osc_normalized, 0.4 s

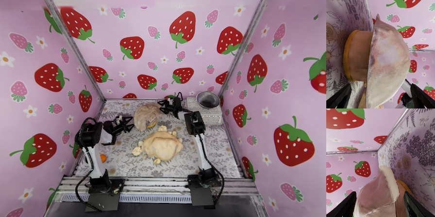R 580 -45 90, 48 86 -20, -10 -18 -98, 74. L 426 180 89, 59 -80 -9, 7 -6 100, 91. Camera -133 -60 899, 64 -1 -77, -4 -100 -2

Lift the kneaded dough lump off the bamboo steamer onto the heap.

[0.052, 0.103, -0.023, 0.114, -0.054, 0.015, -0.61, 0.062, -0.097, 0.038, 0.003, -0.024, -0.009, -0.97]
